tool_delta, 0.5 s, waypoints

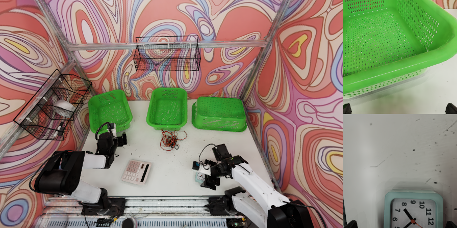R 139 807 250, -50 87 5, 19 5 98, 85. L -364 770 498, -12 42 90, 99 8 10, 91. Camera 853, -3 76 65, 100 3 0

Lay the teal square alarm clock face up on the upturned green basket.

R495513521494500501501 L500500500
